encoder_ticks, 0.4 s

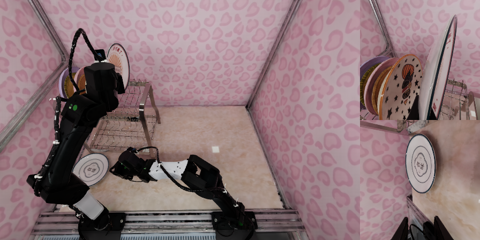R joints 68 124 87 6 -9 79, 199 268 119, 16 84 -52, -1 -52 -85, 32. L joints -33 95 132 -53 -50 -7, 394 210 533, 93 33 -18, 31 -94 -9, 6. Camera -122 -60 890, 64 0 -77, -1 -100 -1
2822,3460,3040,2115,1947,2950,32,1677,3131,3555,1450,1475,1973,6

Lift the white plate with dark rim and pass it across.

2840,3588,3169,2054,2007,3019,32,1731,3111,3502,1443,1498,2024,0
